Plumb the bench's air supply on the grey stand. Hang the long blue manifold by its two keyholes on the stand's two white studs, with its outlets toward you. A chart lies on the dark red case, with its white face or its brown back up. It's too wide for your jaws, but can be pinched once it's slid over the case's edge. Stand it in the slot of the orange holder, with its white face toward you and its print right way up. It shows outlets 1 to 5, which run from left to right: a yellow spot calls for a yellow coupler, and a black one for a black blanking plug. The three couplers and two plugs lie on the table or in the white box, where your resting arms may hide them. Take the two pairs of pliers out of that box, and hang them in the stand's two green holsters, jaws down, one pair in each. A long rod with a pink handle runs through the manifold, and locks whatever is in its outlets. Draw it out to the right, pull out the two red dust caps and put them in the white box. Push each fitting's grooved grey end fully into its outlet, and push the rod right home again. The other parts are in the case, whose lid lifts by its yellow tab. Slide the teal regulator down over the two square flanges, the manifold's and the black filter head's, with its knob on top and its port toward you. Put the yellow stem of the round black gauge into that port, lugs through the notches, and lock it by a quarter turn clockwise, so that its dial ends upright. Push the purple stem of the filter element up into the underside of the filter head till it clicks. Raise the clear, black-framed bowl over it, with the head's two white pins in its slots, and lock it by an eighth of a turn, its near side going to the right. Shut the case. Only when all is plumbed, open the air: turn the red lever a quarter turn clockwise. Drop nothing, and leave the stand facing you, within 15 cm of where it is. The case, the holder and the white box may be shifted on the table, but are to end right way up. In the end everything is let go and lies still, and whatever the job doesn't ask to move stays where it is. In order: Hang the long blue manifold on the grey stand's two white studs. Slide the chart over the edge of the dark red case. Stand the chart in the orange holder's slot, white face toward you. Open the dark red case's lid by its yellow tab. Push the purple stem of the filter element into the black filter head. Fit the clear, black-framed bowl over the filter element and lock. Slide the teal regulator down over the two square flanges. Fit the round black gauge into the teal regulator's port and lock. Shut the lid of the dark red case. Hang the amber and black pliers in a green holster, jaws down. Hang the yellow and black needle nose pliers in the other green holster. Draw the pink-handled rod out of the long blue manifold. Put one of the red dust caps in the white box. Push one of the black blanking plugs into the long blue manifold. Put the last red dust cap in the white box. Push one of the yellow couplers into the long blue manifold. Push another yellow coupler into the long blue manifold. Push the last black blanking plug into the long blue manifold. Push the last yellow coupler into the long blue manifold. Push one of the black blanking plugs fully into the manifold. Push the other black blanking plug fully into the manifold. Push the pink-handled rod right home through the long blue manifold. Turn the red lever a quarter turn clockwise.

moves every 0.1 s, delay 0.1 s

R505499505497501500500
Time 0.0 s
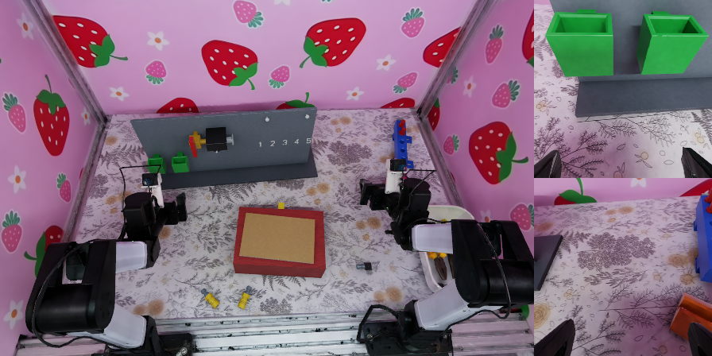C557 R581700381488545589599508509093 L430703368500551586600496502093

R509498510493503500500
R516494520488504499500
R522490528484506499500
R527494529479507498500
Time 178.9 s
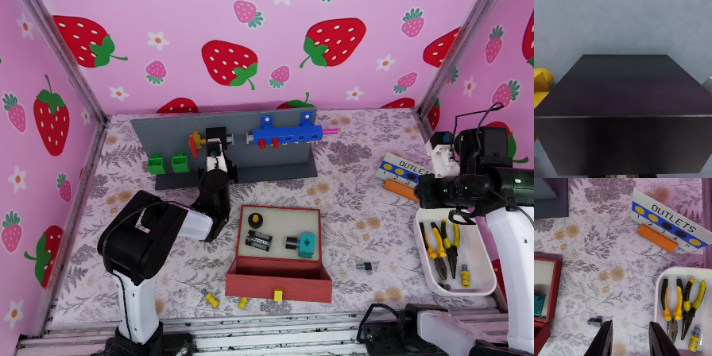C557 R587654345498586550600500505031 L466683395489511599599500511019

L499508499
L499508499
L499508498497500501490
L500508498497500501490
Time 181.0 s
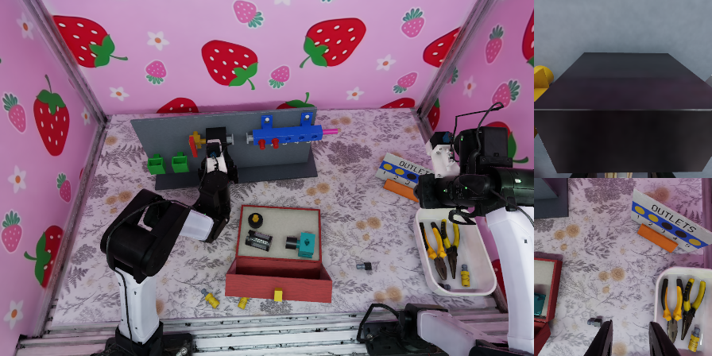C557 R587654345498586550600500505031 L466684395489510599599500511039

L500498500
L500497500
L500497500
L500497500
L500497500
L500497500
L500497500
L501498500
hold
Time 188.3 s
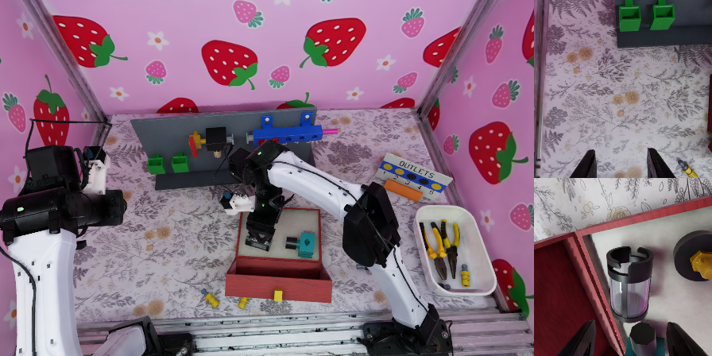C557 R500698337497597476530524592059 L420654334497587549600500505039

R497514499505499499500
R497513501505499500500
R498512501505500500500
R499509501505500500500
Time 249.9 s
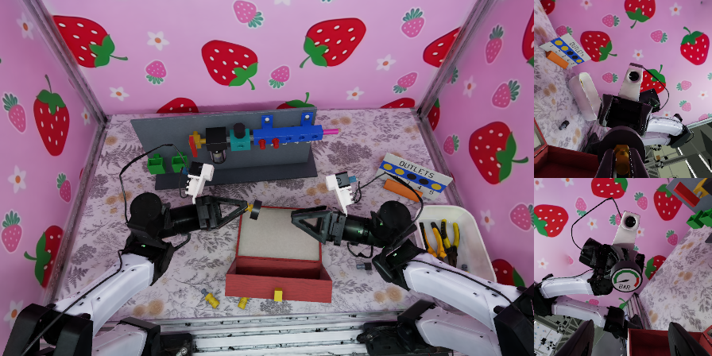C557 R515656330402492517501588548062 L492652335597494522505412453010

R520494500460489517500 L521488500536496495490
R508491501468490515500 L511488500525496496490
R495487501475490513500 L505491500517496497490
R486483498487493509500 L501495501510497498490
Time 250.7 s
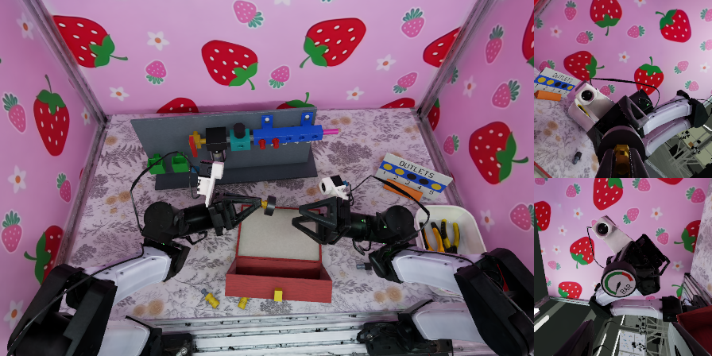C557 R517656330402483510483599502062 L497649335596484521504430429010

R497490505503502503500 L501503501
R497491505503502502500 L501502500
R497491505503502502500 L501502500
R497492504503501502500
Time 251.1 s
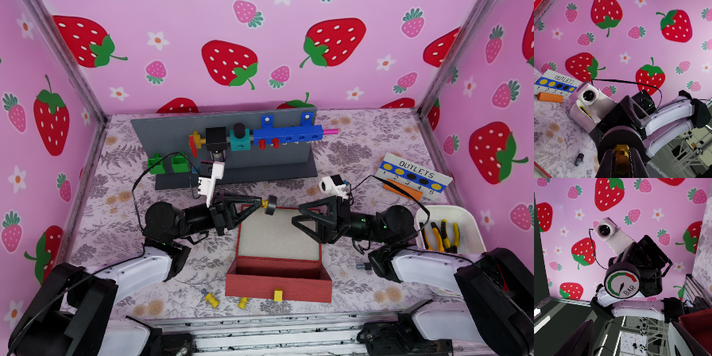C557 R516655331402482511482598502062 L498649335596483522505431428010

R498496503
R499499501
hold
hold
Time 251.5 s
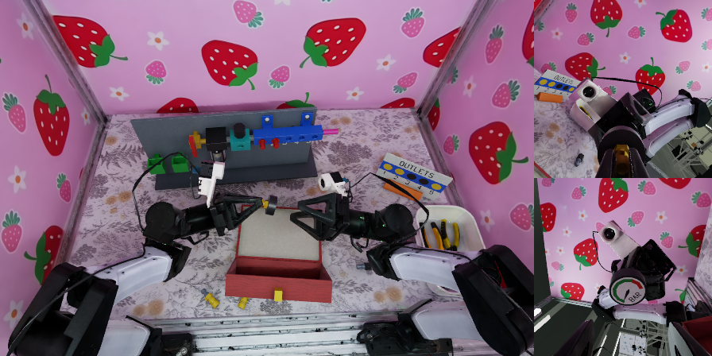C557 R516654332402481511481598504062 L498649335596483522505431428010

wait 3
R498500500
R495499501
R489497502501501500500
R483497504
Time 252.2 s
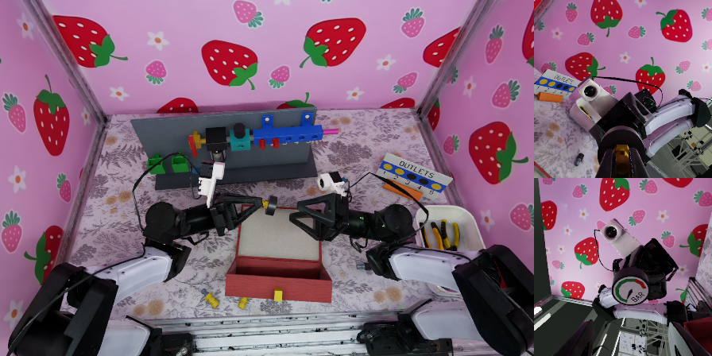C557 R514653331403480510480598506062 L498649335596484522505431428010

R480499506500503499500
R480502508499504498500
R484504510498505498500
R487505510498504498500
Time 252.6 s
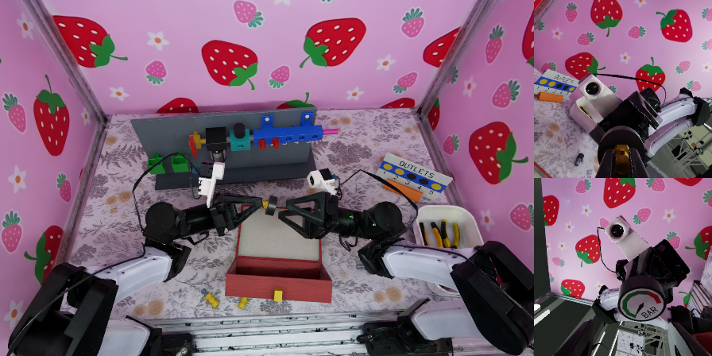C557 R509650331403478510479597508062 L498649335596484522505431428010

R489506509498504498500
R490506507498503498500
R490505506498503498500
R492505506498502498500
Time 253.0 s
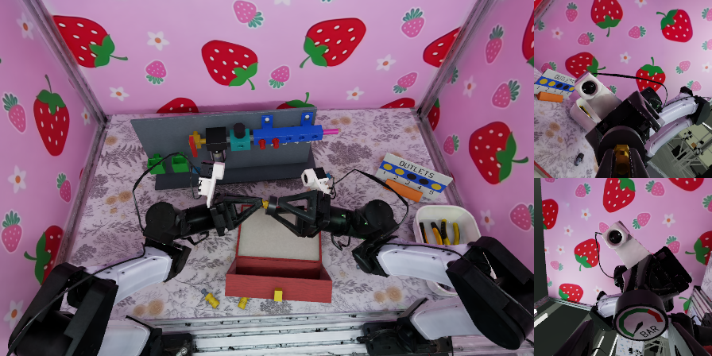C557 R505650332403478512479597509062 L498649335596484522505430428010

R492504506498502498500
R493505505498502497500
R494506504498501497500
R496506504498501497500
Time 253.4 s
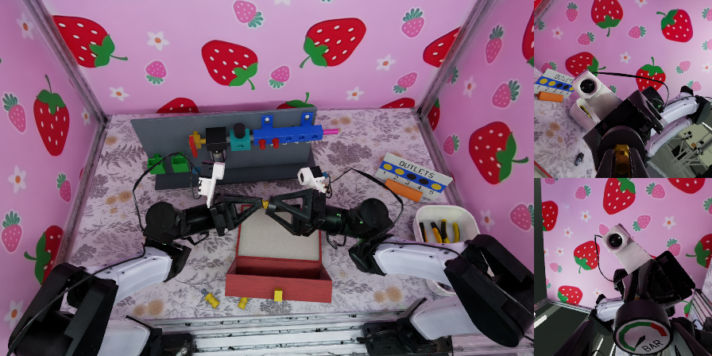C557 R503650333403478513479597509062 L498649335596484522505430428010

R498506503498501498500
R499506503
R499506502
R499506502
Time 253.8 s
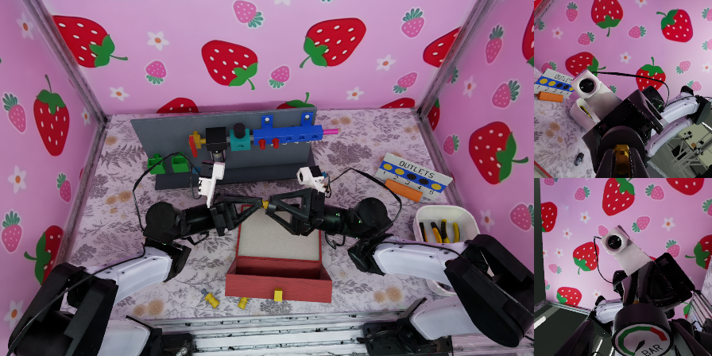C557 R502650333403479514480597509062 L498649335596484522505430428010

R499506502
R499505501
R500503501
hold
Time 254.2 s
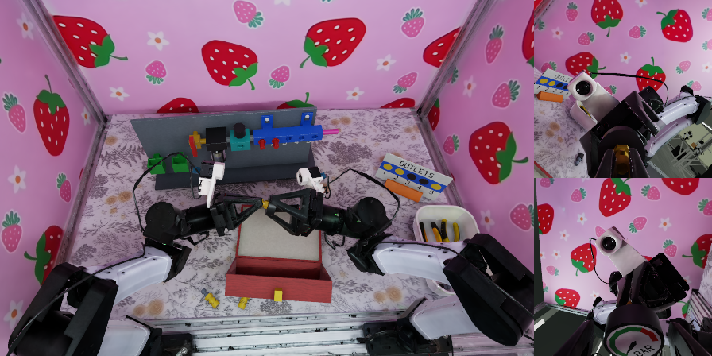C557 R502651333403480514481598507062 L498649335596484522505430428010

hold
hold
R500500500500500500460
R500500500500500500460
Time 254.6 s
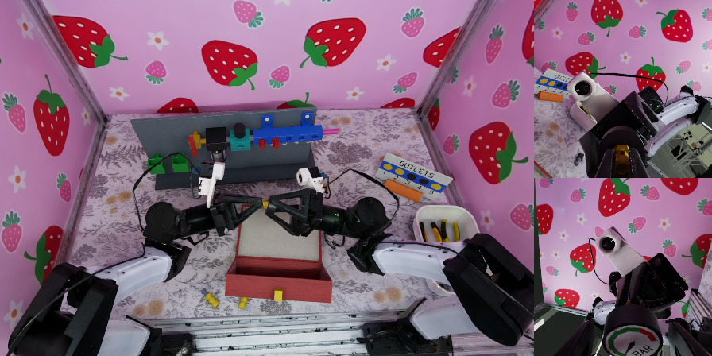C557 R502651334403480514481598507043 L498649335596484522505430428010

R500500500500500500460
R500499500501500500460
R500499500501500500460
R500499500500500500460
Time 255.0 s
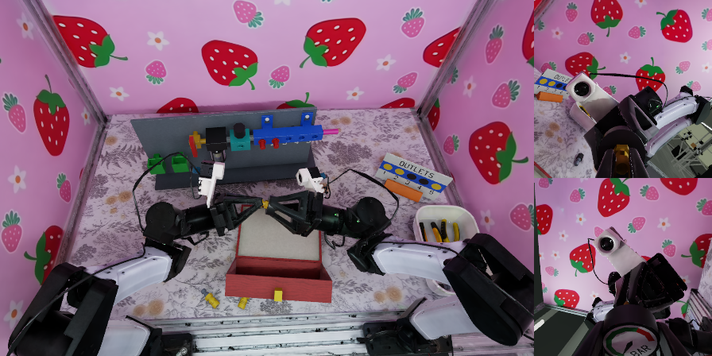C557 R502651334403481514481598507041 L498649335596484522505430428010

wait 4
L500500500500500500520
L500500500500500500520
L500500500500500500516
R501497499
R501496499
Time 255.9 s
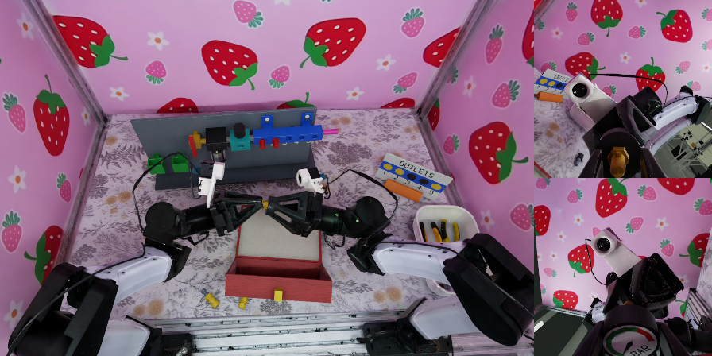C557 R502652334403482515483598506041 L498649335596484522505430428029

R501496499
R501496499
R501496499
R501496499
R501496499
R501496499
R501497499
R500497500
hold
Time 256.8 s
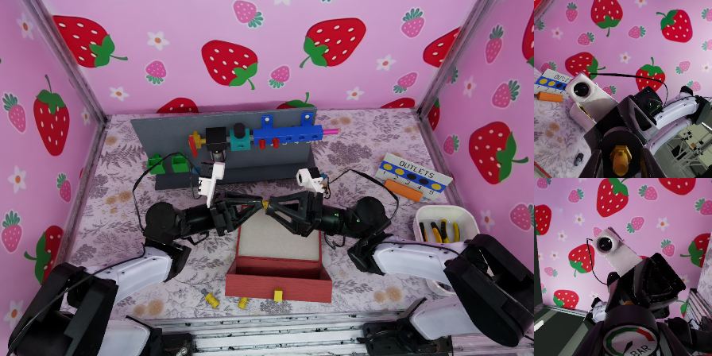C557 R502652334403481515482598507041 L498649335596484522505430428029

hold
L495501500
L490502499500498500500
L480504496500496500500
L471503495501494499500
L461498498503490500500
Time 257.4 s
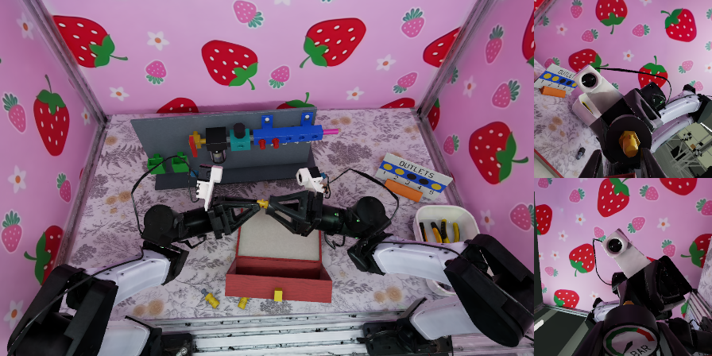C557 R502651334403481515482598507041 L494653334596486525508428431029

L457495502503488501500
L461493511502485504500
L467496519499483507500
L473501526496481509500
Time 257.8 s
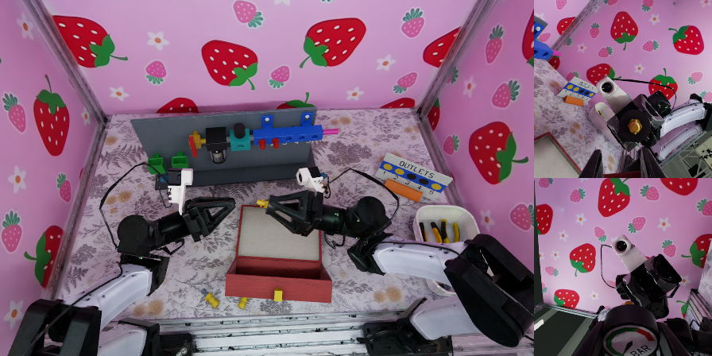C557 R502651334403481514482598507041 L481651336591487539519430431029

L473502534495478510500
L469501538495476513500
L465502538494475515500
L460503535493474517500
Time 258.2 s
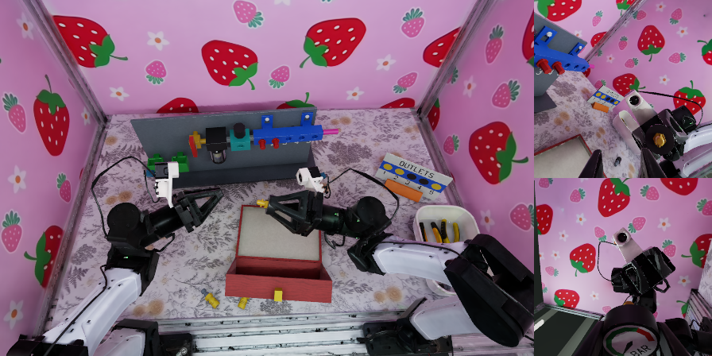C557 R502651334403481514482598507041 L473651344582498557539430441029

L458505532492474519500
L454508528491475521500
L452509524490476523500
L449510514488478525500
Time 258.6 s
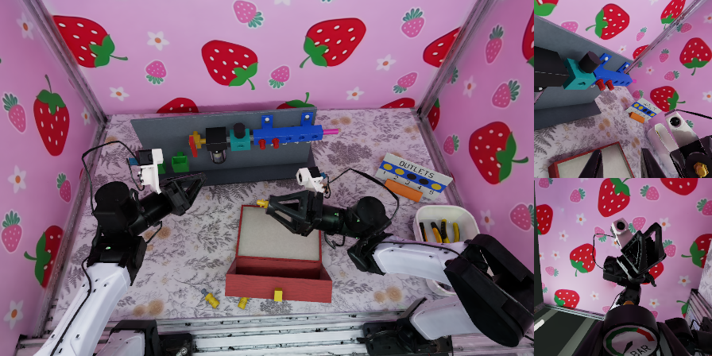C557 R502651334403481514482598507041 L461651354565517574563434459029

L449509506487480526500
L448510496485483528500
L449510488483485529500
L449510479481487529500
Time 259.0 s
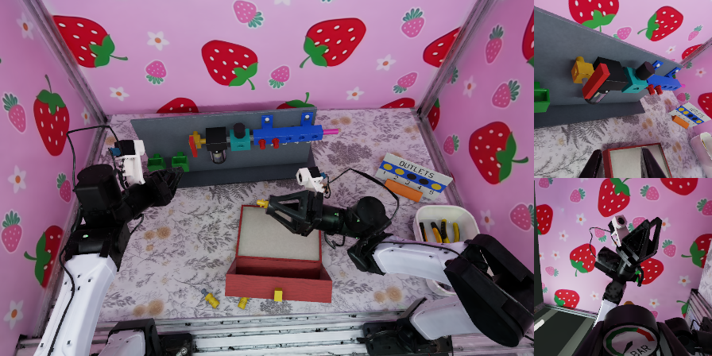C557 R502651334403481514482598507041 L448652356546537580581446478029

L450511474478489530500
L451512466475491530500
L452511461473493530500
L455509454471496529500
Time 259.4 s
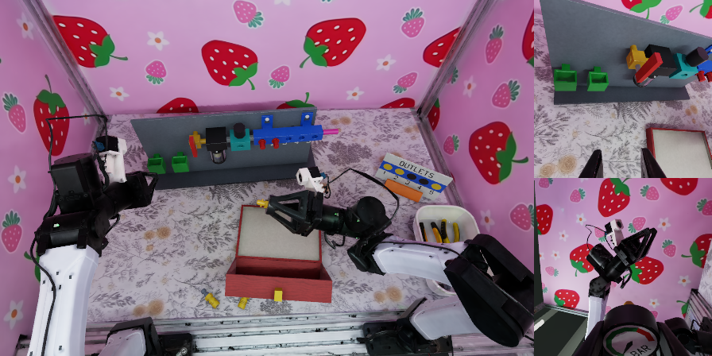C557 R502651334403481514482598507041 L432653349521565573596471498029

L457507449470497528500
L466507455474499523500
L474506461479500518500
R499502503503502497490 L483505473486500512500
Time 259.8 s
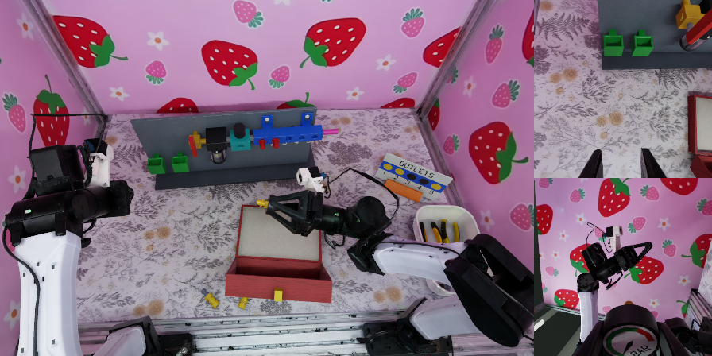C557 R502651334403481514482598507041 L423654338503583555600494505029

R499503507505503494490 L489501483492500508500
R499504506505503494490 L493498490496500505500
R500504504503502495490 L494495495499499504500
R501504501502501497490 L495494497
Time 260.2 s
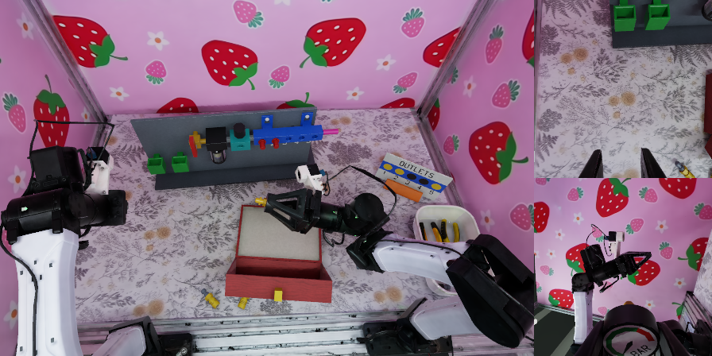C557 R501651335403483515485598511041 L421656334499587549600499504029

R501503500 L495493498
L496494499
L498495499
L499498499
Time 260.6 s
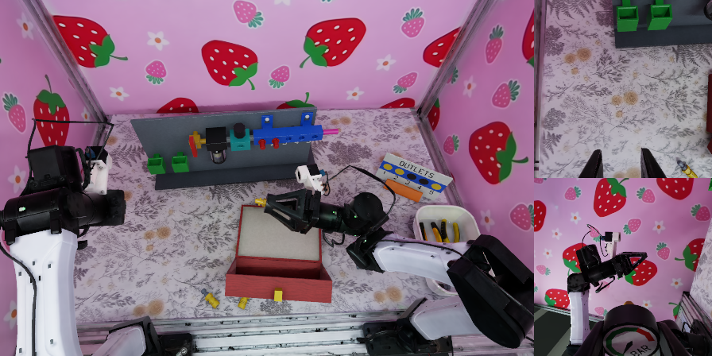C557 R501652335402484515486598512041 L420654334498587549600500504029

hold
hold
hold
R498503508505504493490
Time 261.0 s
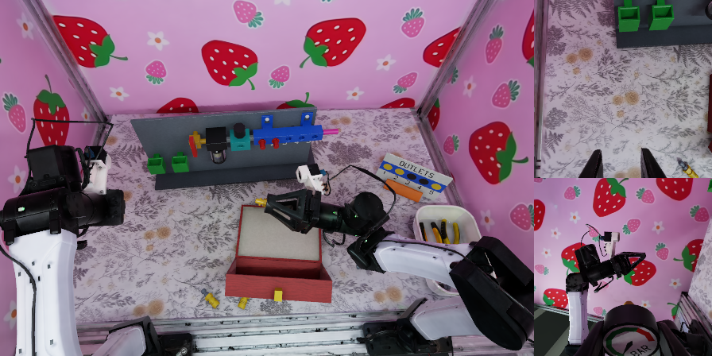C557 R501652335402485515486598513041 L420654334497587549600501505029

R496506515512507486490
R493507523518511479490
R492511528522513474490
R492520530523515470490
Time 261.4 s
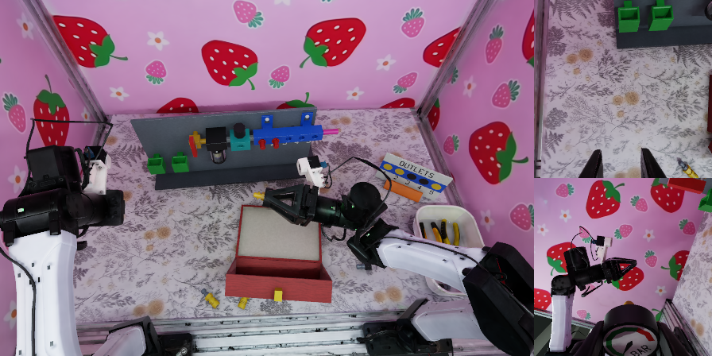C557 R500649340403494522501596530041 L420654334497587550600501505029

R492527531523516467490
R493530529524517465490
R492528528525516464490
R493529528525517464490
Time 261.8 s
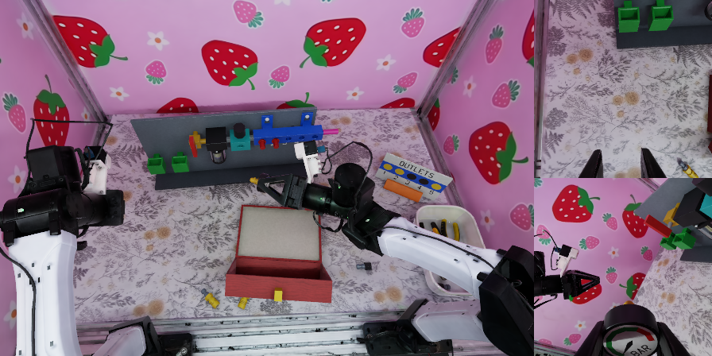C557 R497651349409513538533580550041 L420654334497587550600501505029

R494531530525518464490
R495531529524518464490
R496528529525518464490
R497523527526518465490
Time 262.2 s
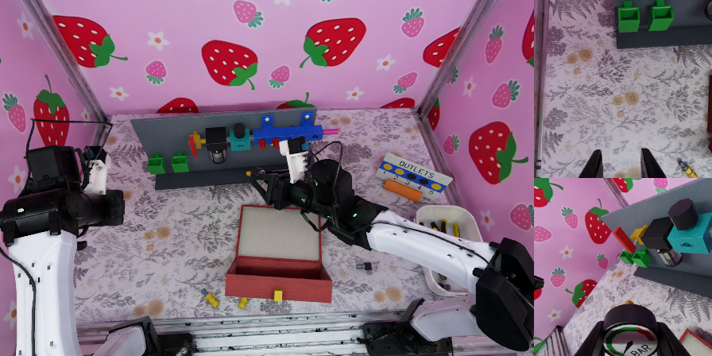C557 R494657356423528557563550560041 L420654334497587550600501505029

R497519526527519466490
R498517524527519466490
R498515523528519467490
R499511522529519468490
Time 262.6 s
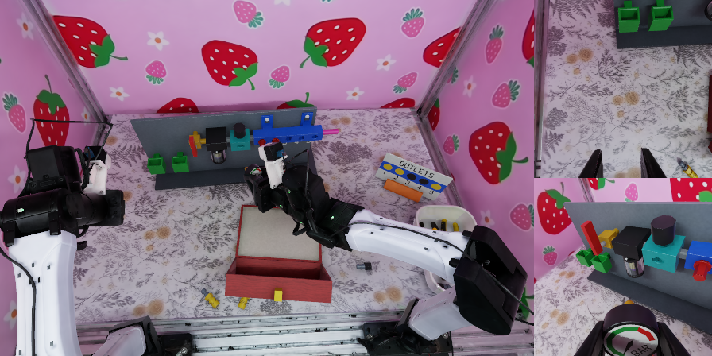C557 R492662361440533573580514559041 L420654334497587550600501505029

R498507520530519469490
R497502518530519470490
R497498516531519471490
R497497513531518473490
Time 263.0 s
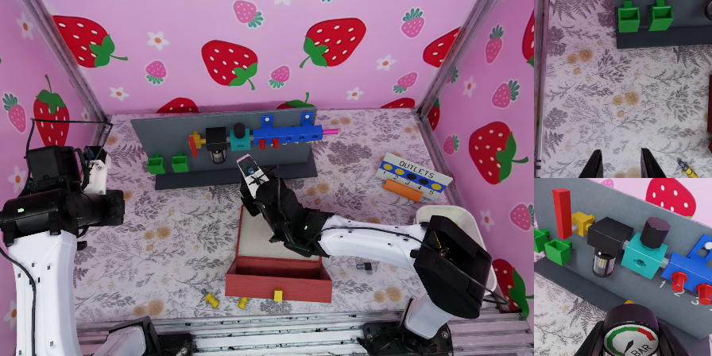C557 R490668365465525590584465542041 L420654334497587550600501505029

R497498511530518475490
R495498509528516478490
R492498507526515480490
R491497512519511488490
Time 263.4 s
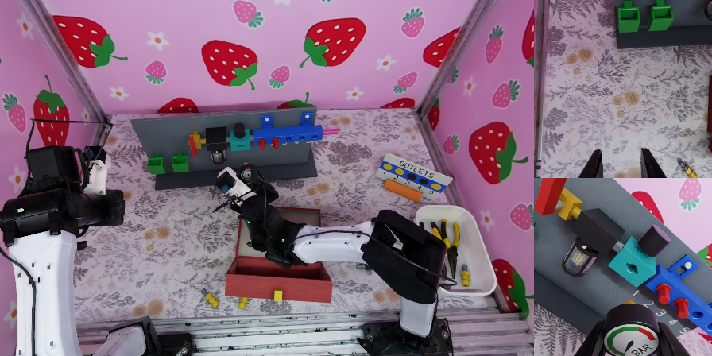C557 R488672369482507598572433518041 L420654334497587550600501505029

R489498518513508495490
R492496521508505501490
R494496521505503503490
R499501518502502503490
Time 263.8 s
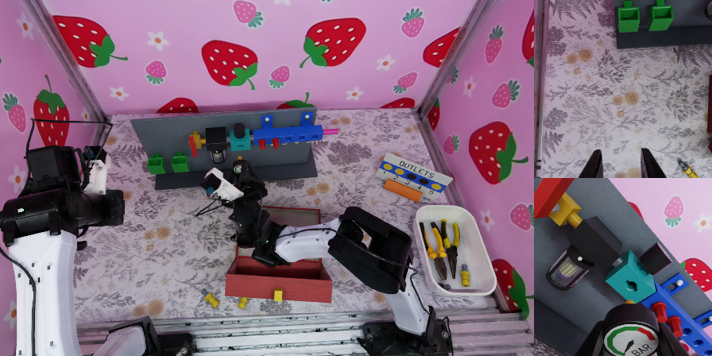C557 R484670374488498599569428507041 L420654334497587550600501505029

R498506514
R496510507
R494513502
R494514500
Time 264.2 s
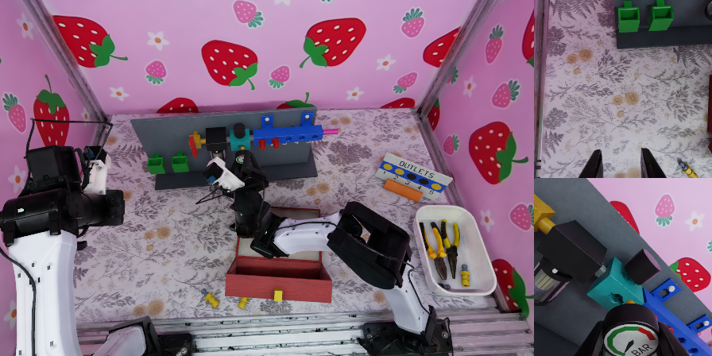C557 R485668378491496599570429504041 L420654334497587550600501505029

R494514500
R494514500
R494513500
R495511500
R496505500
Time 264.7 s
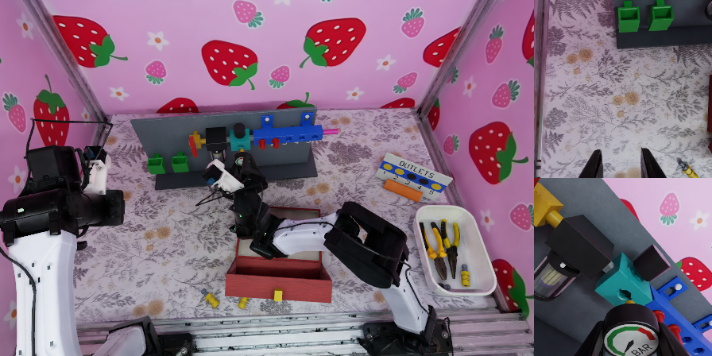C557 R484672378490498599569428506041 L420654334497587549600501505029

R498499500
R499496500
R500497500
hold
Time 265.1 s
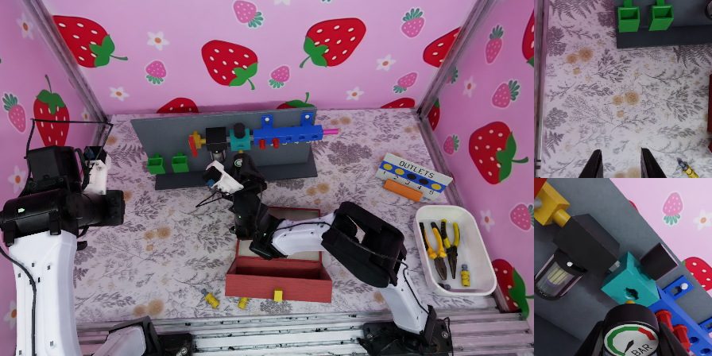C557 R484671378489497599570429506041 L420654334497587549600501505029

hold
hold
hold
R500501502502500500490
R500501505503500500490
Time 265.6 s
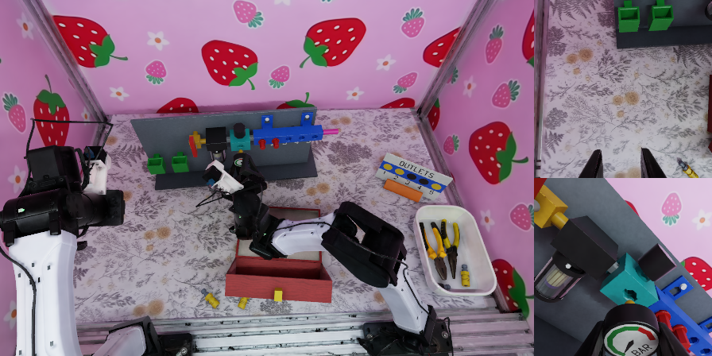C557 R484671378489496599571430506041 L420654334497587550600501505029

R500502507504500500490
R500502509505500499490
R501500508504500499490
R501498505503500499490
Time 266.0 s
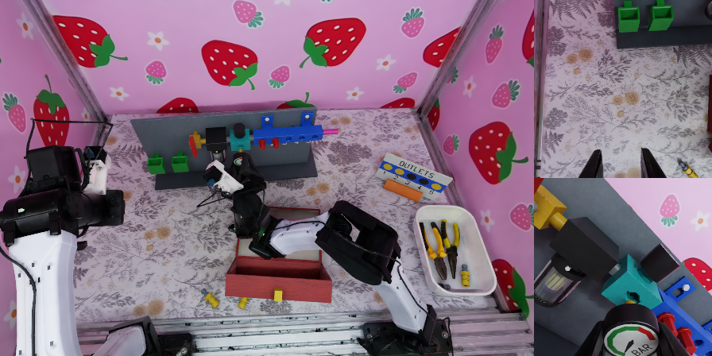C557 R484672380489493599572431503041 L420654334497587550600501505029

R500497502
R500498501
hold
hold
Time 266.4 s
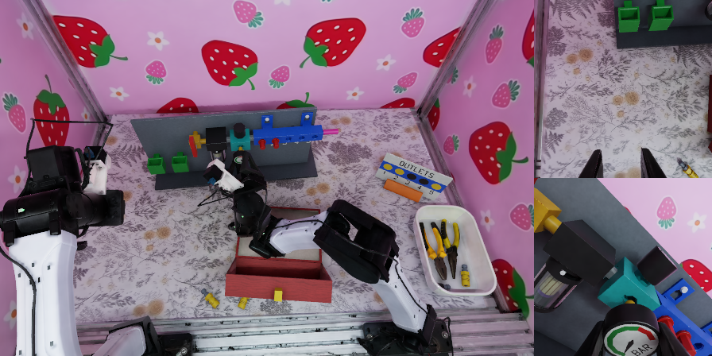C557 R484671380489491599573431502041 L420654334497587550600501505029

hold
R500502501
hold
hold
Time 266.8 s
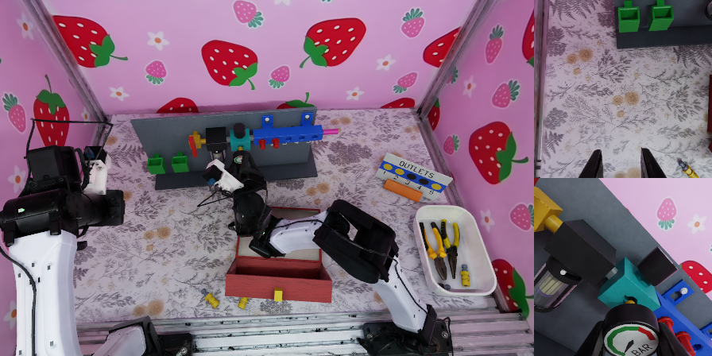C557 R484672380489491599571430502041 L420654334497587550600501505029

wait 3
R500500503
R501500506
R501500508499500499490
R500501505
